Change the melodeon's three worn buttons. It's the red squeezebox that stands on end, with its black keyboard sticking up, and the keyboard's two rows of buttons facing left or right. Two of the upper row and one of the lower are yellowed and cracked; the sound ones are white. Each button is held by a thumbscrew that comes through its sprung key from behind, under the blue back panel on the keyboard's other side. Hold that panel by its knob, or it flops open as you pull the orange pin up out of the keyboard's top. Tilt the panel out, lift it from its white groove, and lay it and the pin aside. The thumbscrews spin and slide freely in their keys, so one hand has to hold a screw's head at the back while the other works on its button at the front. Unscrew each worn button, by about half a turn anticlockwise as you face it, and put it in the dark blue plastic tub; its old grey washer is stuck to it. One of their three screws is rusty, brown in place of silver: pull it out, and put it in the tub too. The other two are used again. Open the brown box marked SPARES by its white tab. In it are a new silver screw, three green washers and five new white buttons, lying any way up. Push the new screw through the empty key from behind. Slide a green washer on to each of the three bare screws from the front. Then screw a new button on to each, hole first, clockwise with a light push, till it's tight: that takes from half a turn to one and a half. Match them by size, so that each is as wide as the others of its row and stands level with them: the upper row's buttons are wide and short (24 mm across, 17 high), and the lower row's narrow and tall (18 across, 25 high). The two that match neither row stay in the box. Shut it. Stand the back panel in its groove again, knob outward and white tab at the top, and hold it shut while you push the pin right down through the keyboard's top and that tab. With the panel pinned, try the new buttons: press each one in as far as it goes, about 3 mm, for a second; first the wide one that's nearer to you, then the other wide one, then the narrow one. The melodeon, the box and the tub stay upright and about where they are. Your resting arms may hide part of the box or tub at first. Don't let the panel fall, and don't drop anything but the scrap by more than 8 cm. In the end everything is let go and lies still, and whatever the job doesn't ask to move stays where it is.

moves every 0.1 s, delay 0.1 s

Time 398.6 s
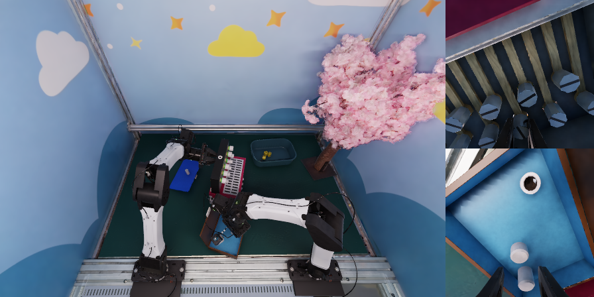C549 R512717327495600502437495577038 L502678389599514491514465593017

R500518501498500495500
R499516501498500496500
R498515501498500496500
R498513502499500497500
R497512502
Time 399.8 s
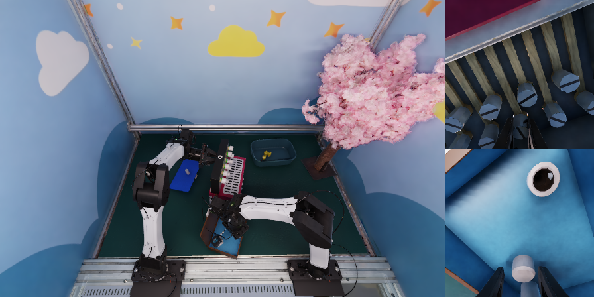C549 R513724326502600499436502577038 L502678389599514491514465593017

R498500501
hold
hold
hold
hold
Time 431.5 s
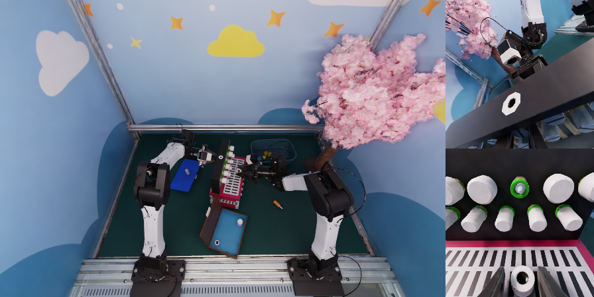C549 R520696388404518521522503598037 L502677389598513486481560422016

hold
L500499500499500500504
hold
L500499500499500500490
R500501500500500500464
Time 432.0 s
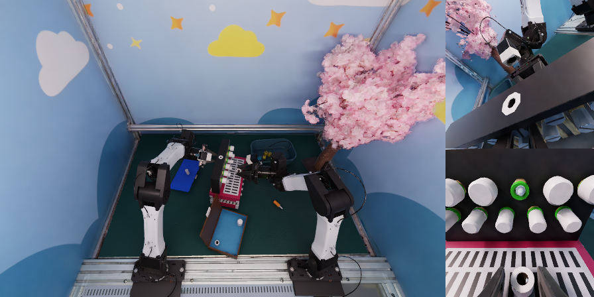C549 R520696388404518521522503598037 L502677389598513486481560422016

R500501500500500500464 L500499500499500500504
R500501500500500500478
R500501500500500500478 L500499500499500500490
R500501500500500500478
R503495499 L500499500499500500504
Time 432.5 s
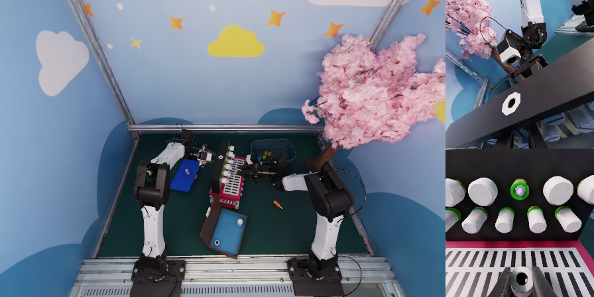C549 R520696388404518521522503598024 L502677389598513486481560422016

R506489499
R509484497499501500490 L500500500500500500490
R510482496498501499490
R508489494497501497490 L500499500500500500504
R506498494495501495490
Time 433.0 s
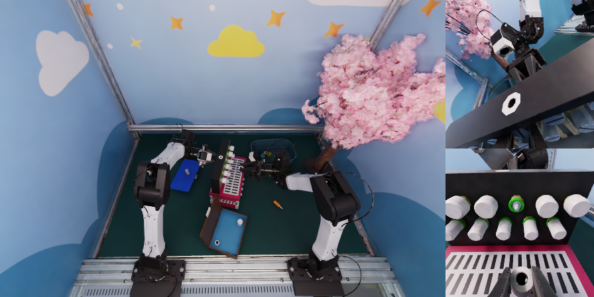C549 R523689388404518524524501597024 L502677389598513486481560422016

R505504495494501494490 L500499500500500500490
R506506496493502493490
R507504497493503493490 L500500500500500500504
R507501497494504492490
R508501497494504491490 L500499500500500500490
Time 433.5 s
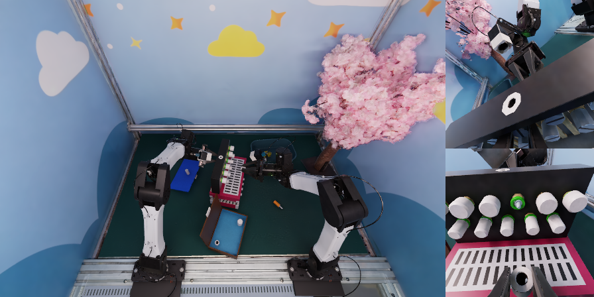C549 R525689386406525524527505596024 L502677389598513486481559422016

R508502497494504490490
R510504497493504489490 L500500500500500499504
R511506496492505487490
R513508496491506485490 L500500500500500499490
R514508495490506484490
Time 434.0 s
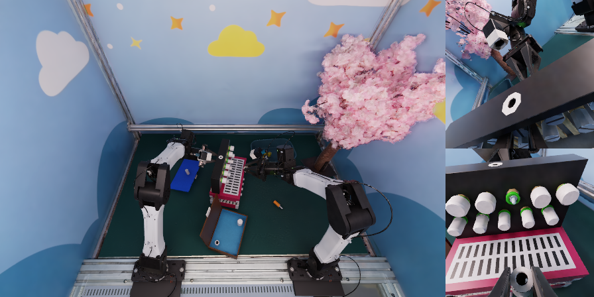C549 R529688386413539529534507594024 L502677389598513486481559422016

R516511494490506482490 L500500500500500499504
R518513493489506480490
R521516491488506478490 L500500499500500500490
R523518490487506476490
R525520489487506474490 L499500499500500500504
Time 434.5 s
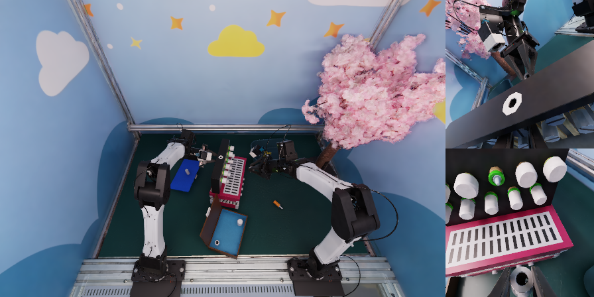C549 R535689386425558531543507590024 L502677389598513486481559421016

R527523488486506473490
R529527488486505472490 L499500499500500500490
R530531486485504472490
R531538486483502471490 L500500500501500500504
R533542485482502471490
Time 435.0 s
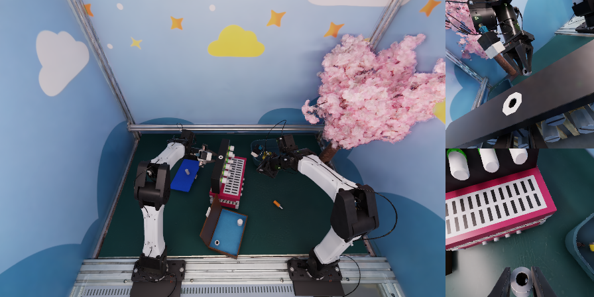C549 R545691386449580530552501585024 L502677389598513486481559421016

R535543484481501471490 L499500500501500500490
R537541483482500472490
R539540483482499472490 L500500500501500500504
R541540484481499473490
R531532485484499480490 L499500500500500500490
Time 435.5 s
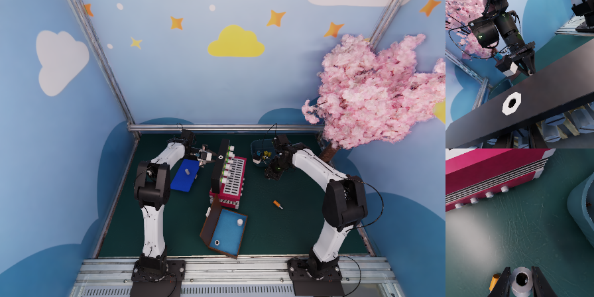C549 R559703384481597515554497584024 L502677389598513486481559422016

R533532485484498481490
R536531484484498481490 L499500500500500500504
R533529485485498483490
R532530485485497485490 L500500500499499500490
R528527484486497487490
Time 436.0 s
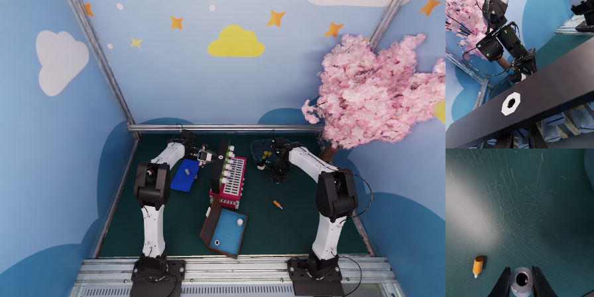C549 R570712382501600504553496585024 L502677389598513486481560423016

R525525485487497489490 L500500500499499501504
R519521486488497491490
R512521486489497494490 L499500500499499501490
R507521486491498496490
R504519487491498497490 L499500500500500501504
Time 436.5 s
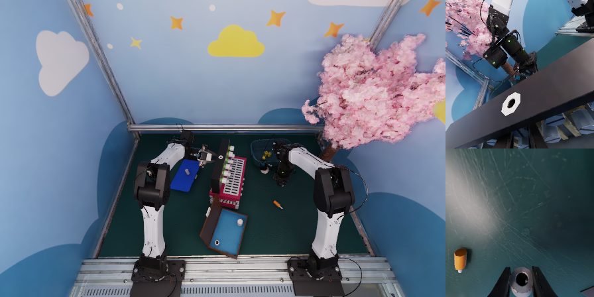C549 R575716382508600499552497586024 L502677389598512486481560422016

R503520487492499497490
R503522486491499498490 L499500500499500501490
R503524486492499498490
R503525485491499498490 L500499500500500500504
R503526485491499498490
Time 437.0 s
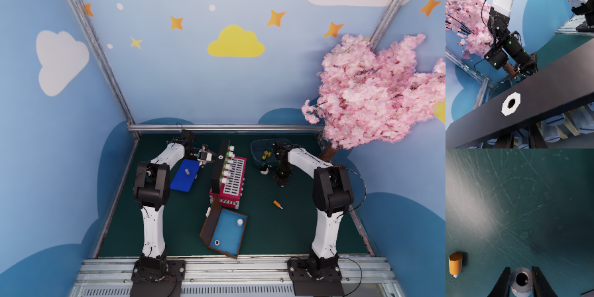C549 R576718382509600499551496586024 L502677389598513486481560422016

R503523486492499498490 L500500500500500500490
R503520485492499498490
R503517485492499498490 L500500500500500500504
R503516485492499498490
R503515485491499498490 L500500500500500500490
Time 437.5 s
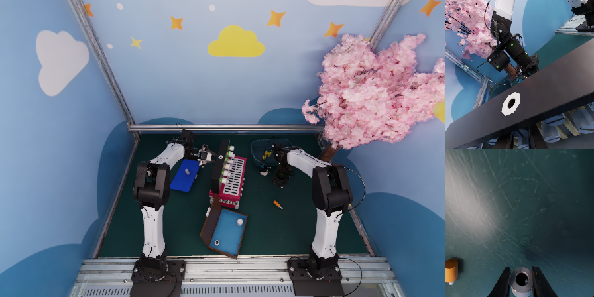C549 R576721382509600499551496586024 L502677389598513486481560422016

R503516484491499498490
R503513485492499498490 L500500500500500500504
R502508487494499498490
R501502492496500499490 L500500500500500500490
R500500497
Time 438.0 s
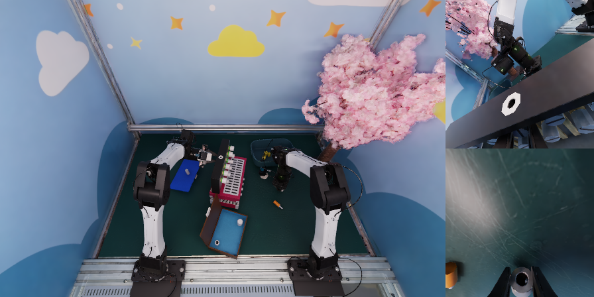C549 R577725379511599493551501586024 L502677389598513486481560422016

L500500500500500500504
hold
R499498502 L500500500500500500490
R499498503
R499498503 L500500500500500500504
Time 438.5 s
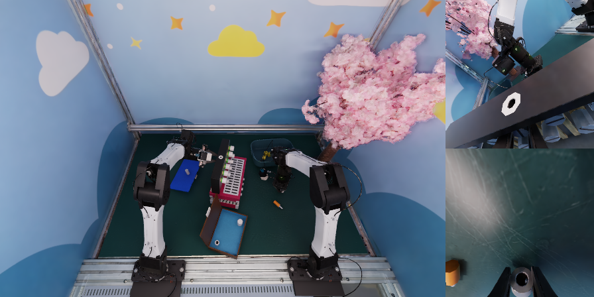C549 R577725377511599491551503586024 L502677389598513486481560422016

R499498503 L500500500500500500490
R499498503 L500499500500500500494
R499498503 L500500500500500500494
R499499502 L500500500500500500494
hold
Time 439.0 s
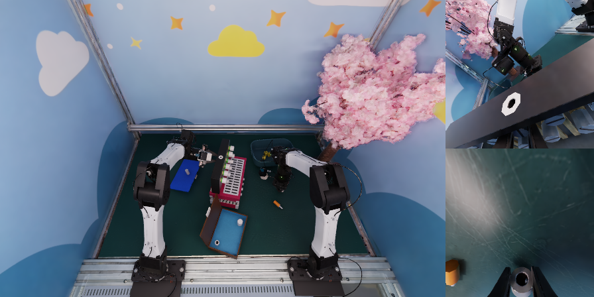C549 R577725378511599492551502586024 L502677389598513486481560422016

hold
hold
R500501500
R500502500
hold
hold
R500502500500500500514
R500502500500500500514
R500502500500500500512
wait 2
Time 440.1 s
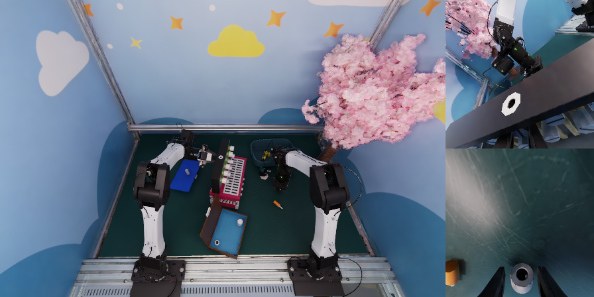C549 R577725378511599491551502586036 L502677389598513486481560422016

hold
R500499500504500507500
R500498500508500513500
R500495499511500519500
R500491501513499522500
R497490505515498523500
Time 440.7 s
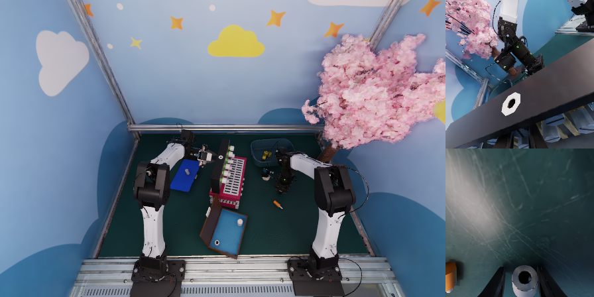C549 R579726376498600497553504585036 L502677389598513486481560422016

R493489507517497524500
R492489508517497525500
R492489507518497525500
R492489508518497525500
R492489507518497524500
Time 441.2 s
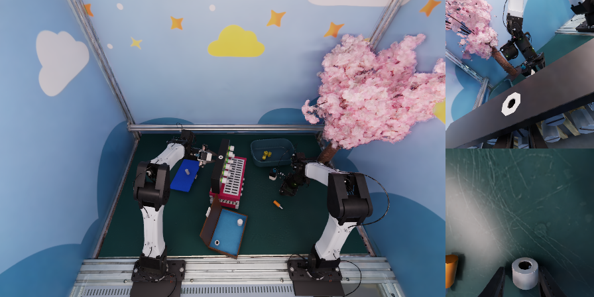C549 R579726376471595513553505584036 L502677389598513486481560422016

R492489507518496524500
R492489506518496524500
R492490506518496524500
R492490505518496524500
R492491505518497524500
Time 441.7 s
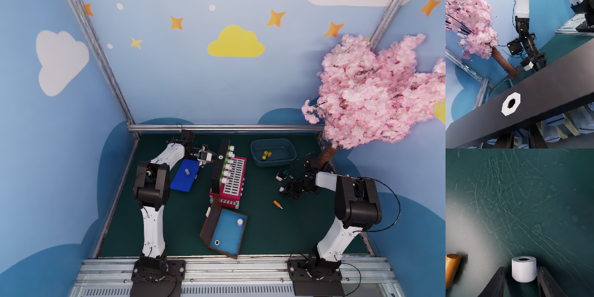C549 R579726376447580528553506585036 L502677389598513486481560422017

R492491504518497524500
R492492505518496525500
R493493504518496525500
R494493503514497518500
R494493501510497511500
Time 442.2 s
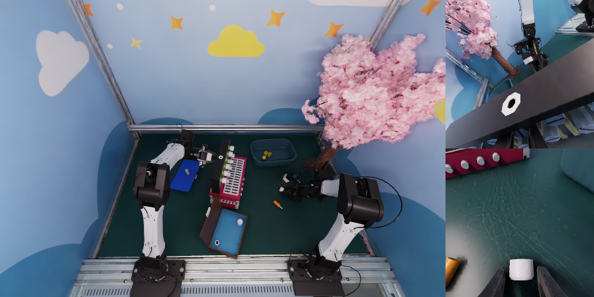C549 R579726377429559539552506585036 L502677389598513486481560422017

R495494500507498505500
R496494500505498503500
R496494499504498503500
R496494499503498503500
R496495499503498503500
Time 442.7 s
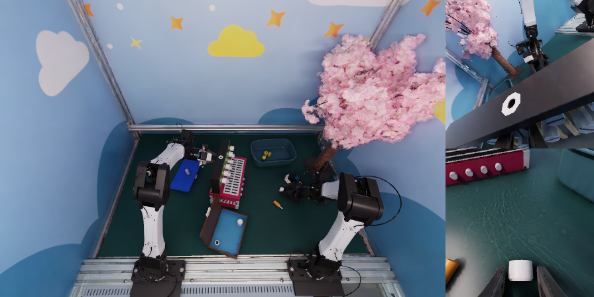C549 R578726378426553542551504586036 L502677389598513486481560422017

R497496499
R499497500
hold
hold
hold
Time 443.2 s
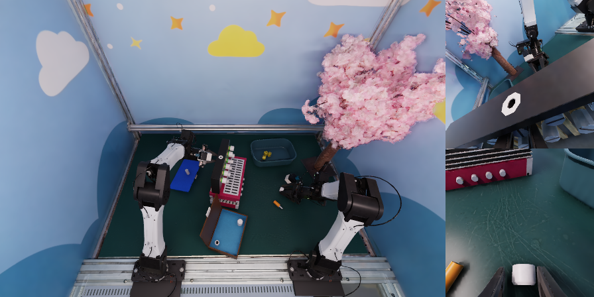C549 R577724377424550542550503587036 L502677389598513486481560422017

hold
R500500500499501499465
R500500500499501499465
R501500500499501499477
R501500500500501499477
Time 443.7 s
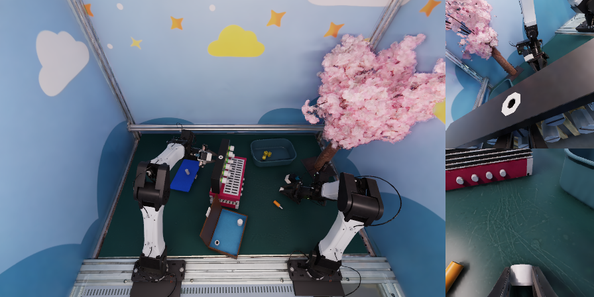C549 R577724377424550542550503587024 L502677389598513486481560422017

R501500500500501499477
R501498500496501492490
R501495501491501485490
R501494501488501479490
R502494502487501477490
R505498500485502476490
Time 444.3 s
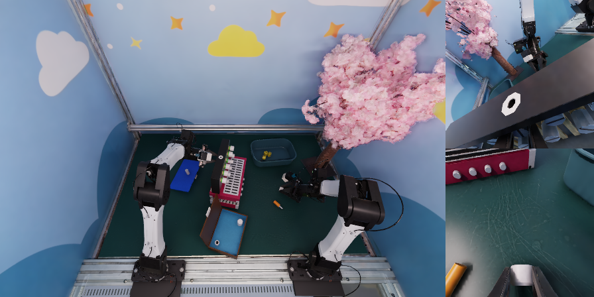C549 R576722378433564537549500587024 L502677389598513486481560422017

R506502497483502475490
R507502496482503474490
R507501496483503474490
R508500496484503474490
R509501496484503474490
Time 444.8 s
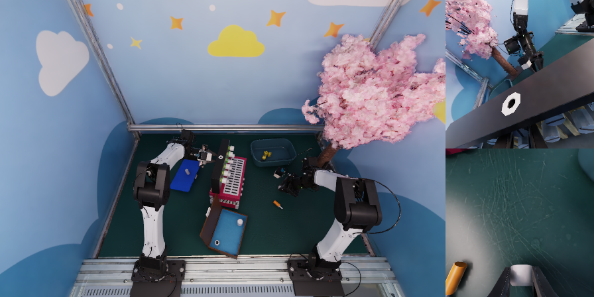C549 R576721379455586524548501588024 L502677389598513486481560422017

R509503495484503473490
R509506494483503473490
R509510492482504473490
R510510492482504473490
R511509492482504472490
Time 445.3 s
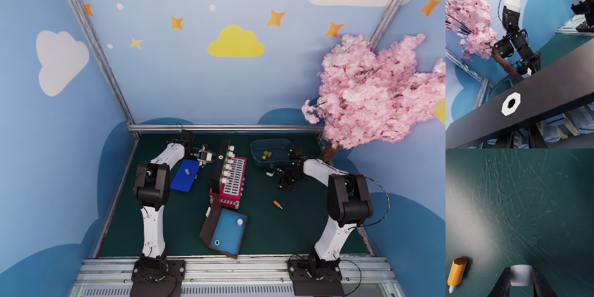C549 R575720380479597511548500588024 L502677389598513486481560422017

R511508493482503472490
R511508492483503472490
R511508491483503472490
R512507489487502478490
R512505490490502485490
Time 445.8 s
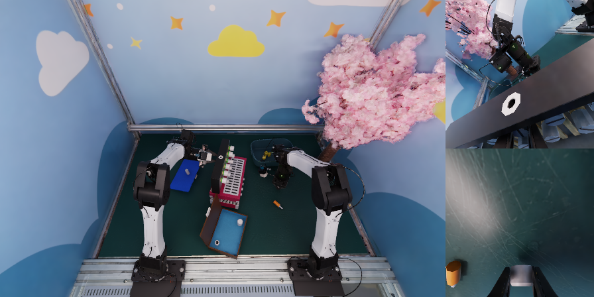C549 R574724381510599493549501587024 L502677389598513486481560422017

R512503490493502490490
R509502494496501493490
R507502497497500495490
R507502497497500496490
R506502497497500496514
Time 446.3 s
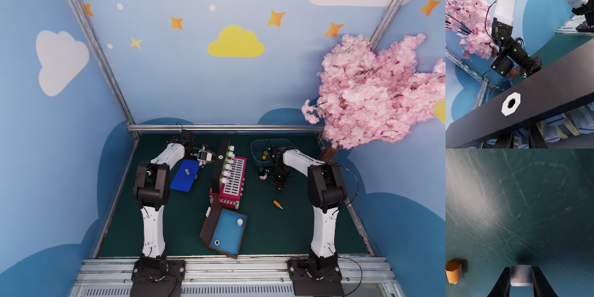C549 R576724379515598490550501586024 L502677389598513486481560422017

R505502497497500496514
R504502498497500497513
R504501499498500498500
R502500500
hold
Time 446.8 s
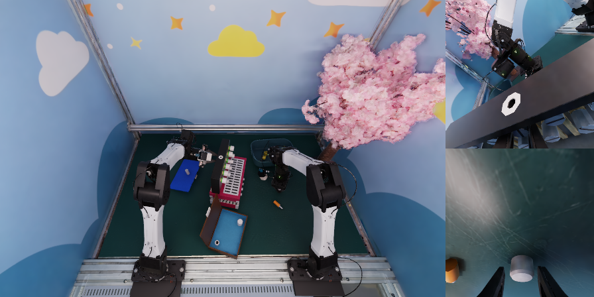C549 R577724378518598488550502586037 L502677389598513486481560422017

R499499501503500505500
R499500501506500511500
R498500501509500515500
R497496503512499519500
R494493507511499515500
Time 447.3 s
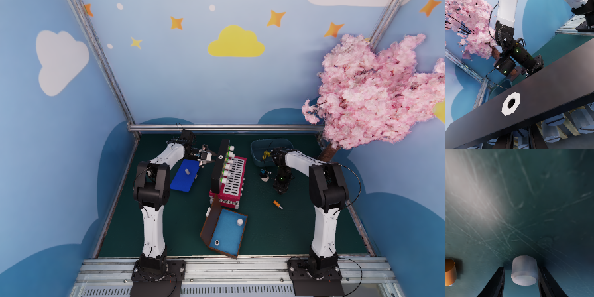C549 R579726376510599490552503585037 L502677389598513486481560422017

R491493509509498511500
R490494510507497508500
R492494506506497506500
R493494505505497505500
R494494503505498504500
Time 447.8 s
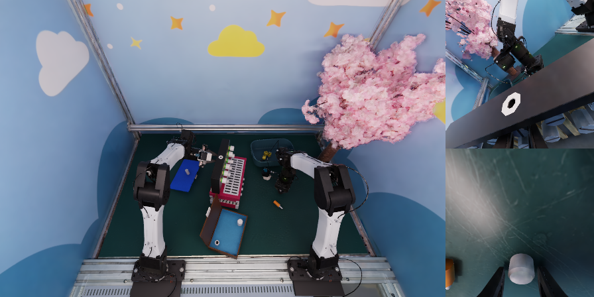C549 R578726377503600494552503585037 L502677389598513486481560422017

R496494503504498503500
R497495503503499502500
R498498502
hold
hold
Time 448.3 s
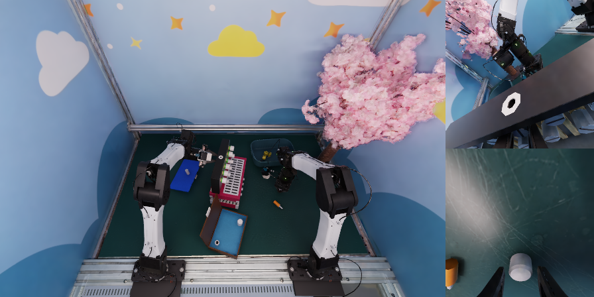C549 R577724378501600498551501586037 L502677389598513486481560422017

hold
hold
L500500500500500500514
L500500500500500500508
hold
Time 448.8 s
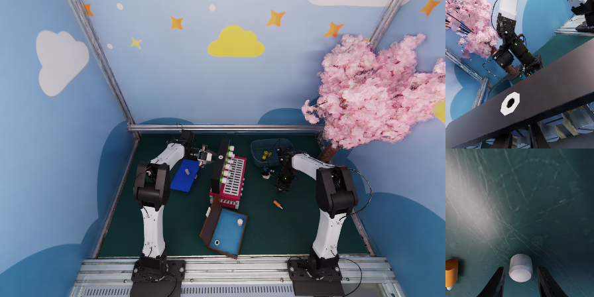C549 R577724378500600498551501586037 L502678388598513486481558421023

L500497502503500499500
L500497502
L500498502
L500498502
R501500499500488500500 L500498501480498502500
R500501500500475500500 L500498501458496505500
R500501500500464500500 L500498501440493507500
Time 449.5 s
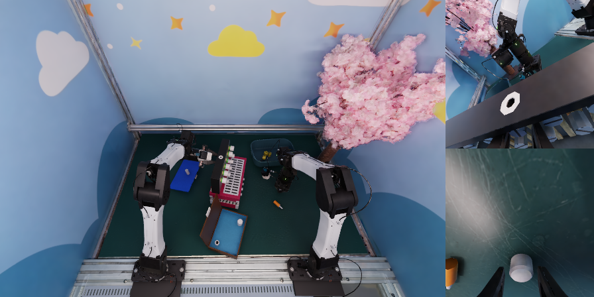C549 R577725378501600498544502590037 L502678388598513486481547414024

R499500501500459500500 L500499502430492509500
R499500501500456500500 L500501502425492510500
R499501501500455500500 L499504501422492511500
R499501501500454500500 L499506502421491512500
R499501501500453500500 L499504502419491511500
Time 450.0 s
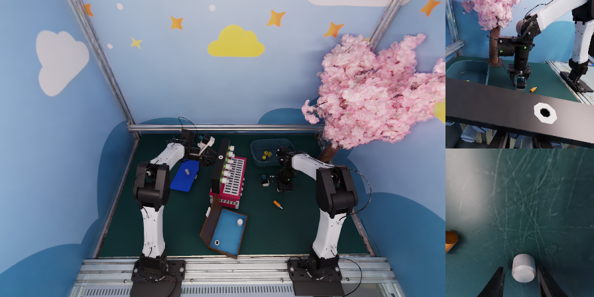C549 R576725378501600498495502600037 L502677388598512486491464407024

R498501502500453500500 L500501501419491510500
R498502502500453500500 L500498501421491509500
R498502502500466500500 L500497501421492508500
R498502502500478500500 L501498501421492508500
R498502501500488500500 L500499502422492509500
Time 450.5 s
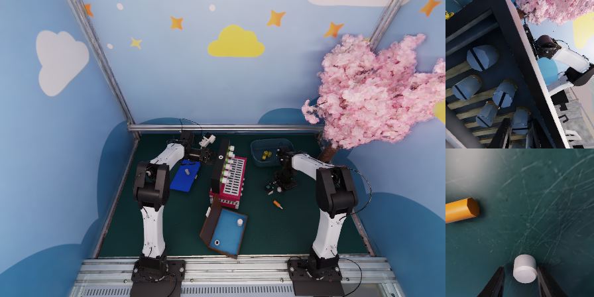C549 R575725379501600498452502587037 L502677388599509487506403476024

R498502501500493500500 L500501503422491510500
R498502501500496500500 L500503503421491512500
R498502500 L500501503420491510500
R498502500 L500499502421491509500
R498501500 L501498502421492509500
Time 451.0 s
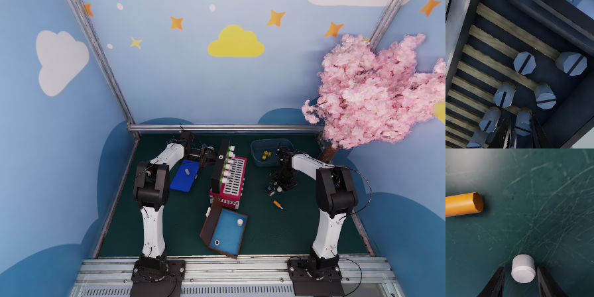C549 R575725379501600499447502585037 L502678389599511489515425564023

R499501500 L501499501443494507500
L501500501464497504500
L501501502481498503500
L501502502489499502500
L501502502494499502500
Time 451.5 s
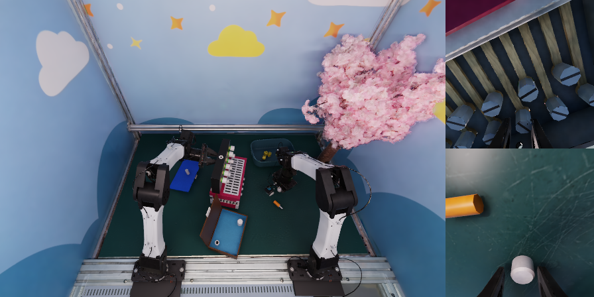C549 R575725379501600499446502584037 L502677388599510489514463592023

L501503502496499502500
L501503502
L500503502
L500503502
L500503502
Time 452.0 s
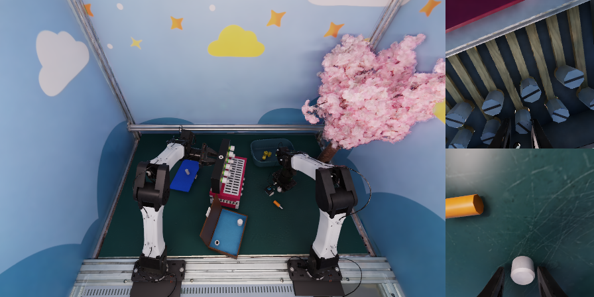C549 R575725379501600498446502584037 L502677388599510489514467593023

L500503502
L500503501
L500503501
L500503501
L500503501
R500500499 L500503501
L501503501
R500500498 L501504501499500500500
R499500498 L501504502
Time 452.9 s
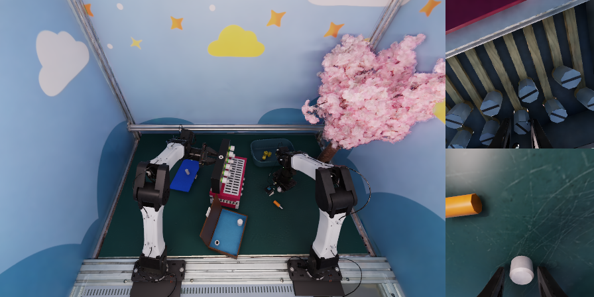C549 R575725379501600499446502584037 L502677389599511490513465593023

R499501498 L501505502
R499501498 L501505502497500500500
R499500498 L501505501497500500500
R499501498 L501505501496500500500
R499500498 L501505501496500499500
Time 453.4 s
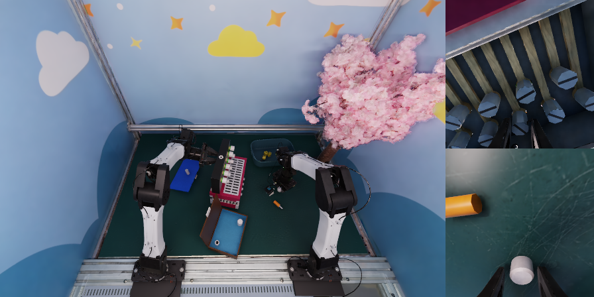C549 R574725379501600499446502584037 L502677389599511490513465593023

R499501498 L501505500497500499500
R500501498 L501505500497500499500
L500505498497500499500
L500505498
L499504498
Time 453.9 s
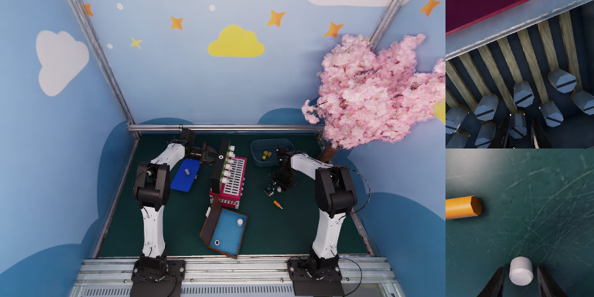C549 R574725379501600498446502584037 L503678390599510490513466593023

L498502499
L498500499
L498500500
L498500500
L498499500
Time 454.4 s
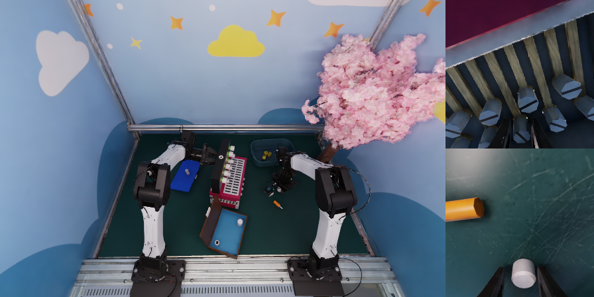C549 R574725378501600498446503584037 L503679389599510490513468594023

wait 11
R500499501500500500464
R499499501500500500464
R500499501500500500478
R500499501500500500478
R500499501500500500478
R500493501502500500490
R500487501504500501490 L500498500
R499475501507500502490 L500498500
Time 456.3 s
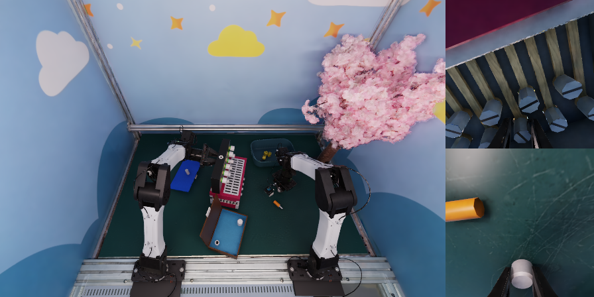C549 R574725378501600498446502584024 L503679389599510490513467594023

R498465501511500503490 L500498500
R491468502513499507490 L500498500501501500486
R484475502515498512490 L500498500501501500486
R477482504516496516490 L501498501501501500492
R472484507517494518490 L502499500499501499494
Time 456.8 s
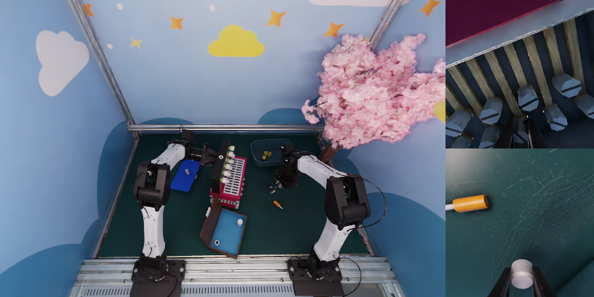C549 R572714378492599514447484583024 L503678389599512490514466593016

R468481512519493519490 L503499500499501498494
R467478514521492520490 L503499500499501498494
R466477514522490520490 L503499500499501498504
R466476514523489520490 L503499500
R465474516523488520490 L503499500
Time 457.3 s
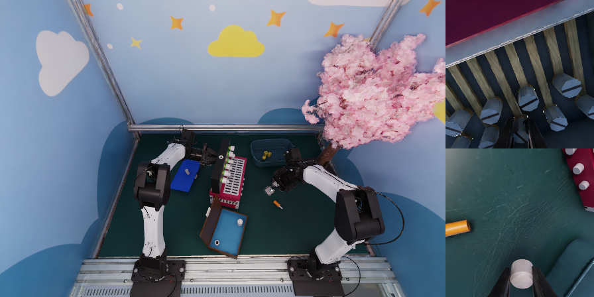C549 R564709378472591529448460575024 L503678389599512490514467593016

R464473516524488519490 L503499500
R464471515524487519490 L503499500
R465469514525486519490 L503499500
R466468514525486519490 L503499500
R466466514526485519490 L503499500
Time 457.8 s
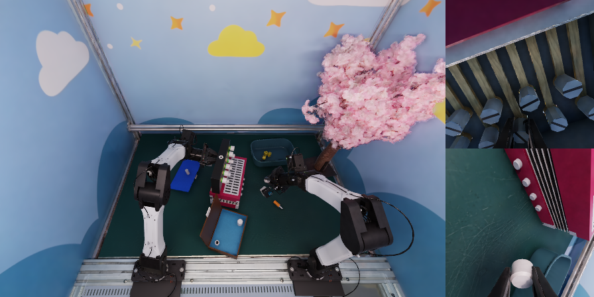C549 R553703380450575543451435558024 L503678389599512490514468594016

R465465513526484518490 L502499500
R465464512527484518490 L503499500
R466463511527483517490 L503499500
R467465510527483516490 L502499500
R467467509526483515490 L502499500
